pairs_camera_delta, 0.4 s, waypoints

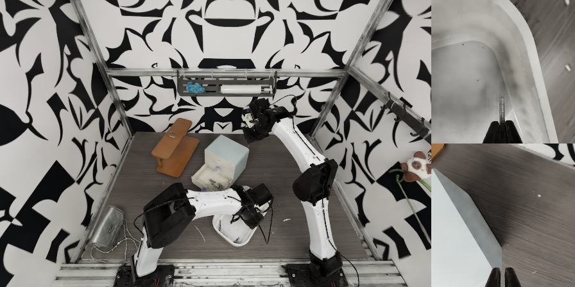R 155 -23 872, -20 29 94, 92 -27 28, 3. L 149 311 774, 29 56 78, 59 54 -61, 4. Camera 820, 2 -69 -72

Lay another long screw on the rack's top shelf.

R: position x=+0 y=+0 z=+0 rotation rx=+0.1 ry=+0.0 rz=+0.0 grip=-1 | L: position x=-4 y=-33 z=-29 rotation rx=+0.6 ry=+0.7 rz=-0.7 grip=-4
